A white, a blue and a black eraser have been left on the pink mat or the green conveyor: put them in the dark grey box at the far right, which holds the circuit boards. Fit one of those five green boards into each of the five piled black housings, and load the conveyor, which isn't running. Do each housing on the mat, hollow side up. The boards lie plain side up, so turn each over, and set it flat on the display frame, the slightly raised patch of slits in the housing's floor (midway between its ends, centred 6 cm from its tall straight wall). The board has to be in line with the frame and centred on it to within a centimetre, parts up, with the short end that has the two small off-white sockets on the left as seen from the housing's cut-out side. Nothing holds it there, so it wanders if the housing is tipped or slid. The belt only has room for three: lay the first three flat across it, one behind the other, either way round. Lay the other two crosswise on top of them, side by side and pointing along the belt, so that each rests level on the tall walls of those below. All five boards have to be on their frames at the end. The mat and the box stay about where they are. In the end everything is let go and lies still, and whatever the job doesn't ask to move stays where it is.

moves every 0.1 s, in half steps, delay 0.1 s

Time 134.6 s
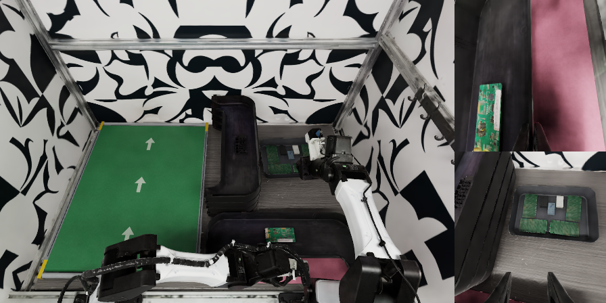C553 R563677372483574565598509515036 L544709308561569540501550413003

L433446485497486508498
L428460487496486513498
L422468488496486515498
L420470488496486517498
L434488491498488516498
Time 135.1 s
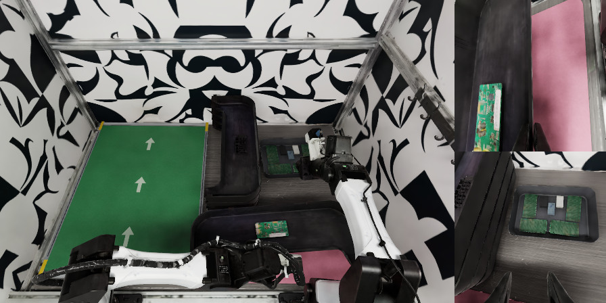C553 R563677372483574565598509515036 L535692305561567544509549413003

L432490491498490516498
L426494492498492516498
L412488492496492517498
L429494493498492514498
L429494495498494514498
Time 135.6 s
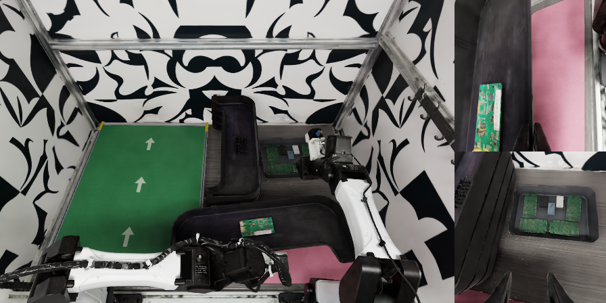C553 R563677372483574565598509515036 L523682304558567546512549413003

L423500498500496514498
L407504498498498518498
L425510498498498518498
L426506506498500516498
L423512510500502516498
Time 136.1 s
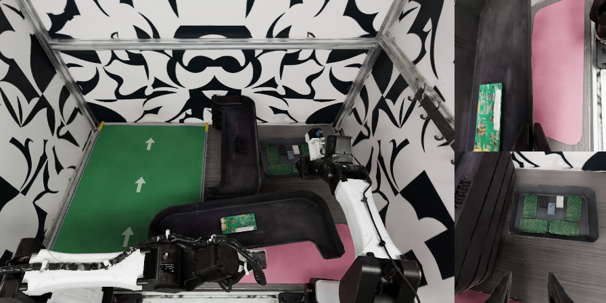C553 R563677372483574565598509515036 L510674303559566546513548413003

L407516514498504518498
L427520510498506518498
L433516513498510516498
L435518515496514519498
L422520520496516519498
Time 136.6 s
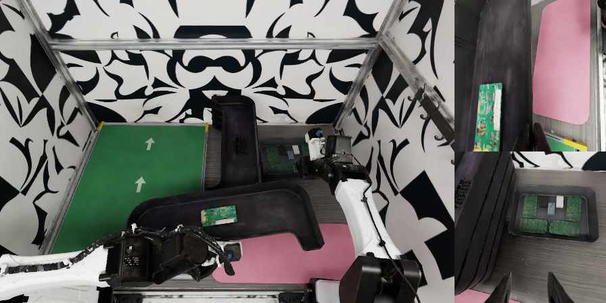C553 R563677372483574565598509515036 L496669306559565547514550414003

L439520514496514519498
L445518513494518517498
L450518519494520519498
L441516526492522517498
L456516516494520515498
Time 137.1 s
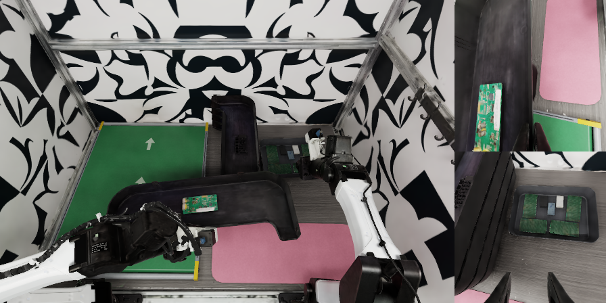C553 R563677372483574565598509515036 L482665314559566547511551415003

L459510513492522513498
L464506515492526513498
L455500526489526511498
L470492518493522507498
L474482514494524501498
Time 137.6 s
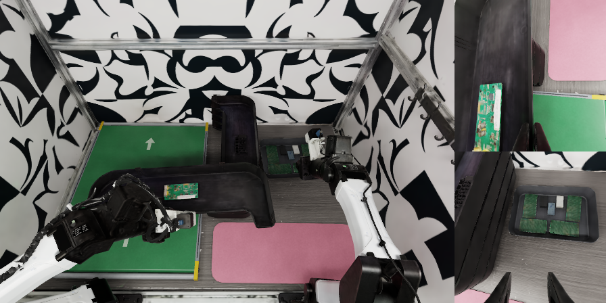C553 R563677372483574565598509515036 L468665324555570546507552415003

L476480513494528499498
L461478525492526499498
L476482519492522499498
L482490517490524497498
L480500515488528498498
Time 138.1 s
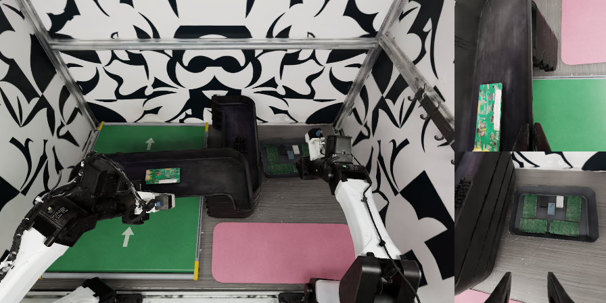C553 R563677372483574565598509515036 L456660332554569548505554416003

L463500525485524496498
L476498519489522495498
L482498515489524491498
L482500515489526489498
L469502526488522487498
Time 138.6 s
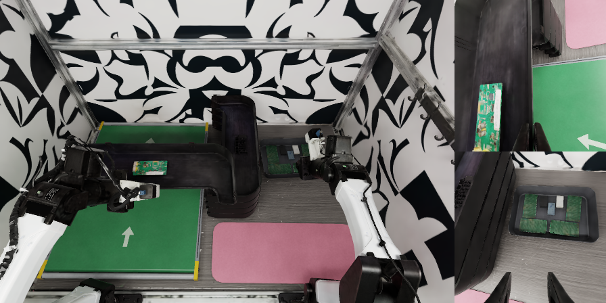C553 R563677372483574565598509515036 L445660339552572546501553415003

L481502521488518487498
L484506518488520485498
L483508522489520481498
L472508534489518479498
L483506526489516479498
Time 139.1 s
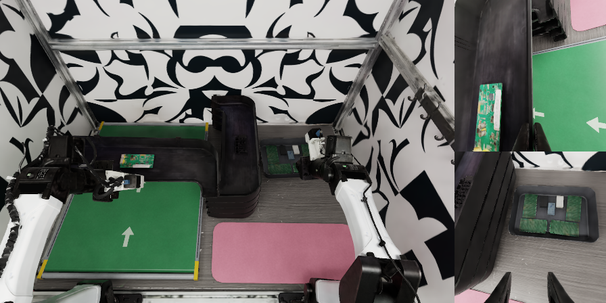C553 R563677372483574565598509515036 L433662347549574545499553415004

R495500505 L492510527489518479498
R489500510 L492512531491518477498
R486498514498502498500 L486516544491514475498
R488494514 L493514535491512475498
R479488525 L499518540493512475498
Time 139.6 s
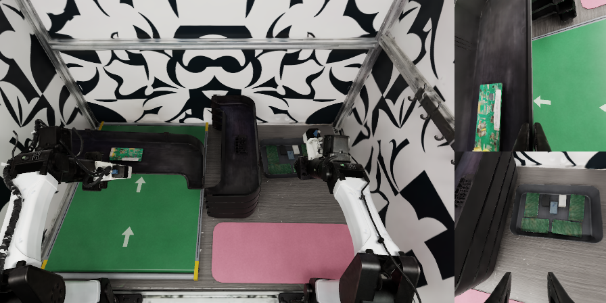C553 R562678373482575564598510516036 L422666356548576544498551414004

R472490530497508496500 L502518548494512473498
R461492540496508497500 L497522565496510472498
R476496529496510497500 L501516552496508472498
R474496532493514495500 L505522554496508472498
R469496536493516495500 L512524559496510472498
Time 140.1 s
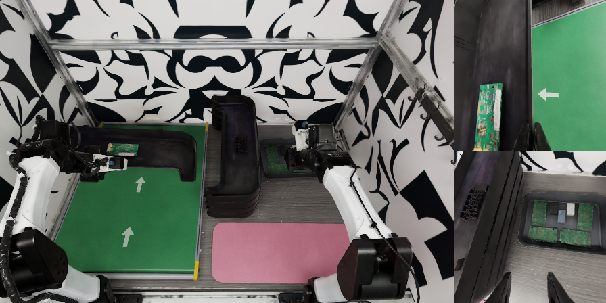C553 R554676379483576563598509515036 L415673366547577543498550413004

R452492549493514493500 L512530573496510472498
R466498535493514495500 L514526559496508472498
R472502532493516495500 L518530556496508472498
R470502532493518493500 L522530558496508472498
R455498544495518493500 L522538572496508472498
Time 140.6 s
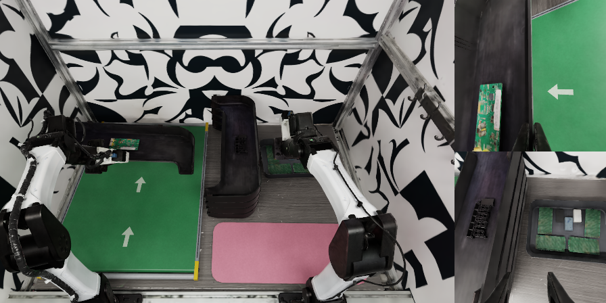C553 R545675388487578562599508511036 L412679377547577543498550413004

R464500533495514493500 L526534557494508473498
R471506528497516492500 L529540555494508471498
R475506527497518492500 L534540558492508471498
R465506537497518492500 L538546572494510471498
R471506528497514492500 L540540555492510471498
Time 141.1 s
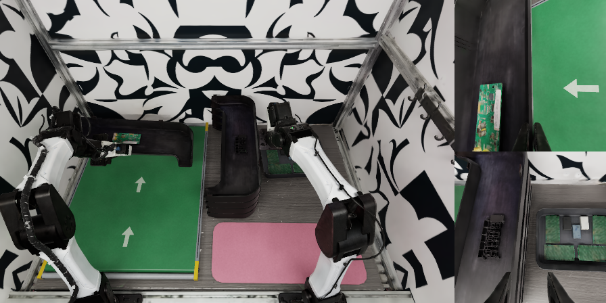C553 R535675397492578561600506505036 L410686390547576544498551414004

R482512518497514492500 L541546551492510471498
R491514511497514492500 L543544549490508471498
R490510515499512494500 L542546557492508471498
R490510513499510494500 L543542547492508471498
R497510506499508494500 L541542535490508471498
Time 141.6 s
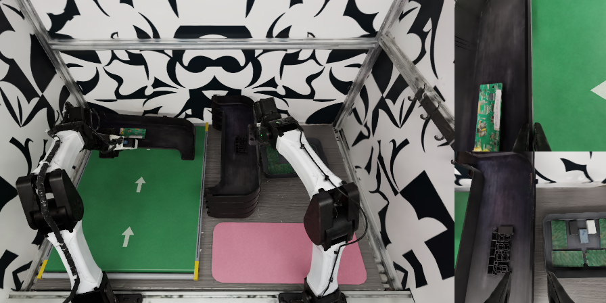C553 R529676402496579561600504501036 L410694403548576545497552415004

R502510502499508494500 L542536525488508473498
R506508499499506494500 L542532525490510473498
R504508499499506494500 L543530519490510473498
R504510499499504494500 L540530513488510473498
R502510500499504496500 L539530507488508473498
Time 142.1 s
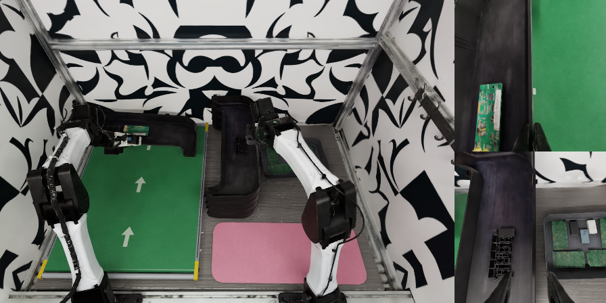C553 R529677402497579561600504499036 L411698410548575545497553415004

R504510499499504496500 L539530505488508473498
R504510499499504496500 L541530503486508472498
R504510499499504496500 L541532505486510474498
R504510499499504496500 L541530503486510474498
R502510500 L541528492486510472498
